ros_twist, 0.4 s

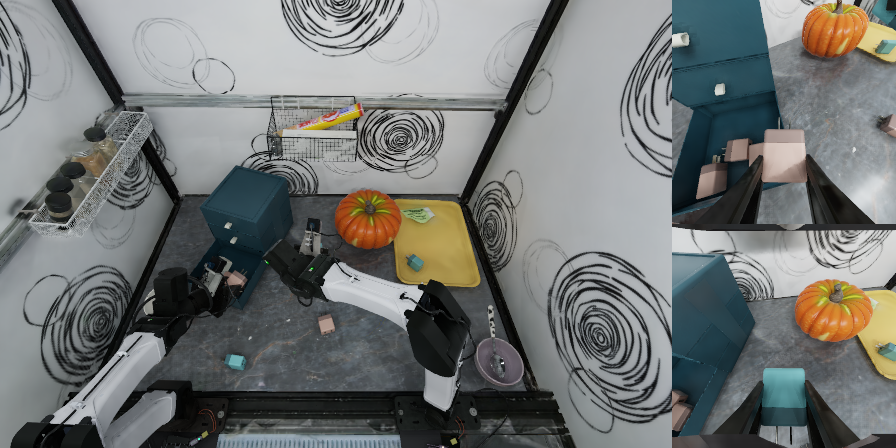R 354 -1 199, 83 -7 -56, -12 -99 -5, 40. L 289 225 133, 71 -43 -55, -54 -84 -3, 40. Camera -122 -52 887, 64 -1 -77, -1 -100 1

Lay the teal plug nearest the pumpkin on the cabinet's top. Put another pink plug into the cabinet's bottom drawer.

right_twist: {linear: {x: 0.037, y: 0.089, z: 0.055}, angular: {x: -0.06, y: -0.12, z: 0.47}}
right_gripper: {position: 0.000}
left_twist: {linear: {x: 0.078, y: 0.070, z: 0.010}, angular: {x: -0.06, y: 0.00, z: 0.47}}
left_gripper: {position: 0.000}
